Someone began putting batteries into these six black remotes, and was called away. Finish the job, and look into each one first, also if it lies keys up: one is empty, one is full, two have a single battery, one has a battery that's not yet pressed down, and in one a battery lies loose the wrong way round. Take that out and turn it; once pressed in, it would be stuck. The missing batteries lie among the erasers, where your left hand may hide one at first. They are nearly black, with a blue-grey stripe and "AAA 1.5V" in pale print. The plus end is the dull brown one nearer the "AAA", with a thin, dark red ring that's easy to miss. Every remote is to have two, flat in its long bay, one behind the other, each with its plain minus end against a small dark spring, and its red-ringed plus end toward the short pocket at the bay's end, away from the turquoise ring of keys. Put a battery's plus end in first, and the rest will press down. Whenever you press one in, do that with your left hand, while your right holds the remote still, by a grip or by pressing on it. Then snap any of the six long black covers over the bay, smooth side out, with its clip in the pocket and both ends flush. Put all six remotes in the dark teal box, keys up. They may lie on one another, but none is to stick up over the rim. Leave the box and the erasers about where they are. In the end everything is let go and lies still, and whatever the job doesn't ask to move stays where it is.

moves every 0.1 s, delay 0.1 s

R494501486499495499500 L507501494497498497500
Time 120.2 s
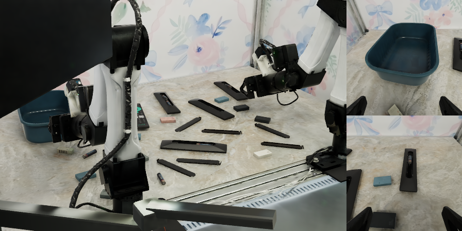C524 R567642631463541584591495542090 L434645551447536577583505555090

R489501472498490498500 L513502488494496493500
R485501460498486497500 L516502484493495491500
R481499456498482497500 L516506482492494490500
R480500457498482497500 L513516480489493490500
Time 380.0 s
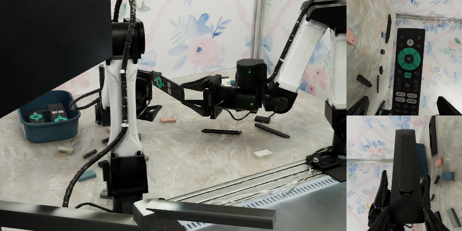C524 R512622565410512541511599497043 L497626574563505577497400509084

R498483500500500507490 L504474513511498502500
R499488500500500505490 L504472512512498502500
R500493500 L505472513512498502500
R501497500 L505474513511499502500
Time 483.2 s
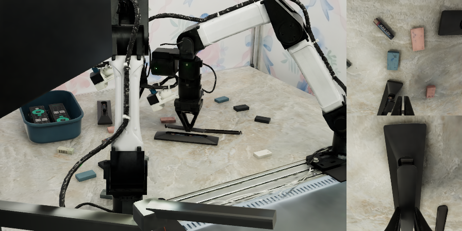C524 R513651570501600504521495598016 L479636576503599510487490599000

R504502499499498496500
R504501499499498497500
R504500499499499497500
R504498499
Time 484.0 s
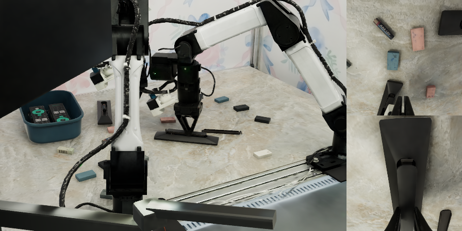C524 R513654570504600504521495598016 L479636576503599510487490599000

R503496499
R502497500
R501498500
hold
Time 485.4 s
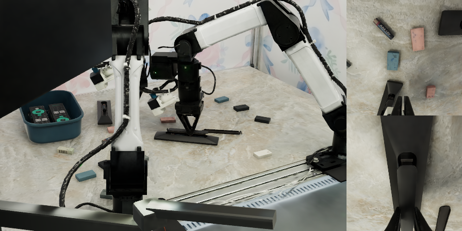C524 R514653570506600504519495598016 L479637576503599510487490599000

hold
hold
hold
hold
hold
hold
R501500500
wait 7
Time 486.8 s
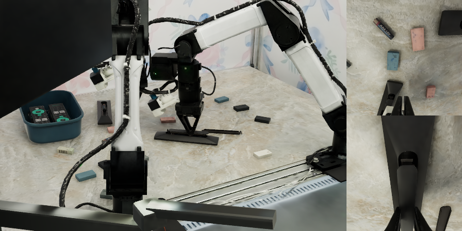C524 R514653570506600504519495598016 L479637576503599510487490599000

R499498501
R500498501
R500498501
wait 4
R499498500500500501517
R499498500500500501517
R499498500500500501511
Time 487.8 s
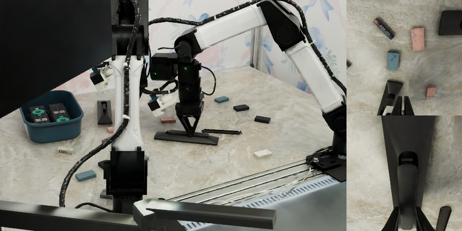C524 R514653570506600504519495598032 L479637576503599510487490599000

hold
hold
hold
R499492500500500502500
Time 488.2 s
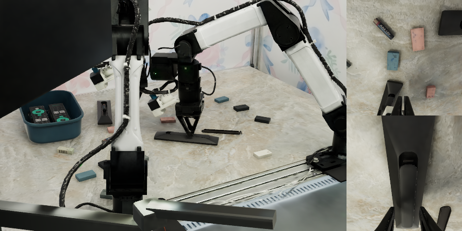C524 R514653570506600504519495598032 L479637576503599510487490599000

R497487500501500504500
R497486501501500504500
R498487501501500503500
R499494501
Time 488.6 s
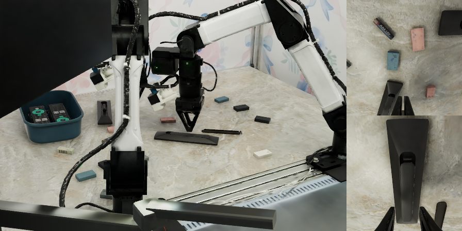C524 R513649570502600505519495598032 L479637576503599510487490599000

hold
hold
hold
R505501499500500501500
R510502498500500502500
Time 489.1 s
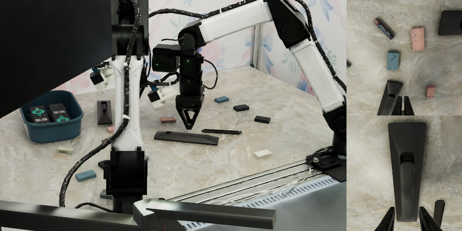C524 R513648570501600505519495598032 L479637576503599510487490599000

R517503497501500504500
R516502497501500506500
R508501499502500506500
R502503501502500506500
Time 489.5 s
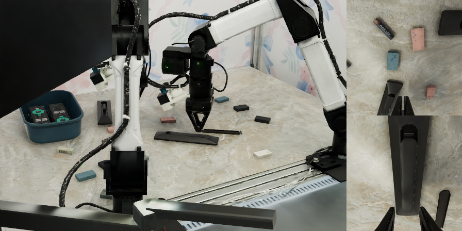C524 R521649568501600505519495598032 L479637576503599510487490599000

R500507502501500505500
R501508501501500503500
R500508501
R498507502500500501500
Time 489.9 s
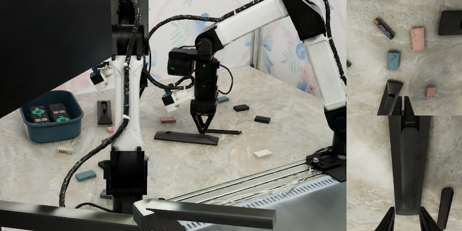C524 R522651568498600506518495598032 L479637576503599510487490599000

R498507501
R499508501500500499500
R500510501
R501511501499501498500
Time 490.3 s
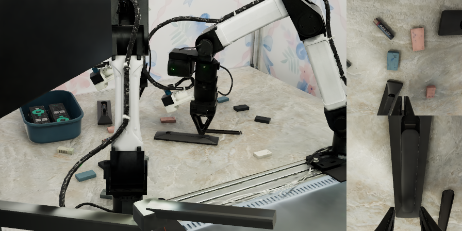C524 R522651568497600506518495598032 L479637576503599510487490599000

R501512501
R502512501
R502512501
R502512501500501497500
R502512501500501497500
R502512501500501497500
R502511501
R502509500
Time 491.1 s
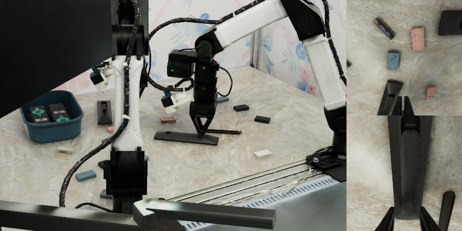C524 R522652568497600506518495598032 L479637576503599510487490599000

R502505500
hold
hold
hold
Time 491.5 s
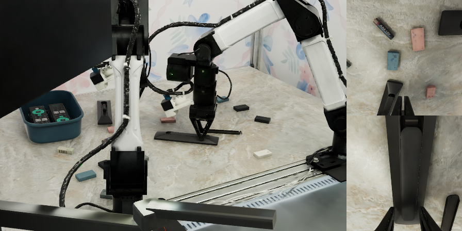C524 R522654568499600506518495598032 L479637576503599510487490599000

R501502501500500499500
R501504500
R501504500
R501503500
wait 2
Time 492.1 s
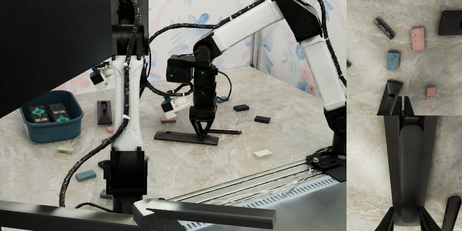C524 R522655568499600506518495598032 L479637576503599510487490599000

R500500500499500499478
R501500500499500499478
R501501500499500499487
R501502500499500499495
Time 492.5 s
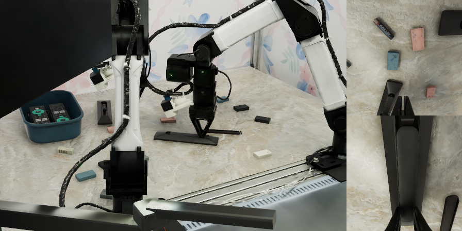C524 R522655568499600506519494598016 L479637576503599510487490599000

R501502500499500499495
R501502499499500499495
R501502499499500499505
R501502500
R501502500
R501502500
R501502499
R501502500
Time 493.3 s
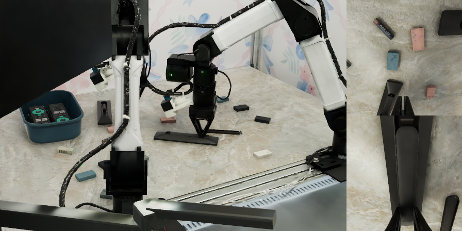C524 R522655568499600506519495598016 L479637576503599510487490599000

R501502499
R501502499
R501502499
R501502500
R501502500
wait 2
R500496500500500501500
R498490500500500502500
R497487500501500503500
R497484500501500504500
R495484501501500504500
R494484501501500504500
R493484501501500504500
R492484502501500504500
R491486502501500503500
R492489501
R493490501501500503500
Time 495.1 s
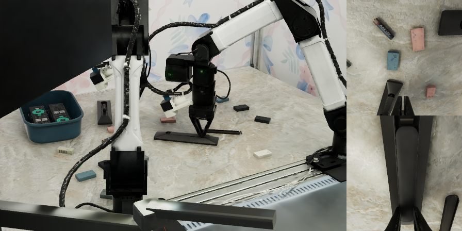C524 R522654568501600505519495598016 L479637576503599510487490599000

R495492501
R495492501
R495492501
R495492501
R495491501
R495492501
R495492501
R495492501
R495492501
R495492501
R495492501
R496493501
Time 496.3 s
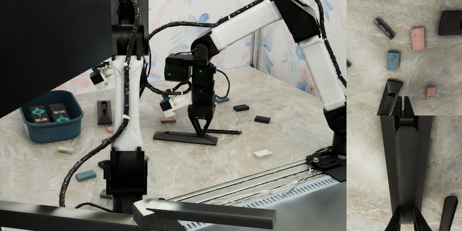C524 R521654568500600505519495598016 L479637576503599510487490599000

R498494500
R499495500
R499497500
hold
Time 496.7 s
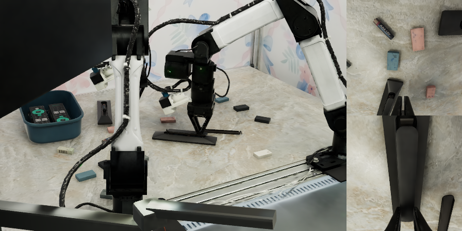C524 R520652569498600506519494598016 L479637576503599510487490599000

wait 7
R498500500
R495499501
R494498501
R497502500
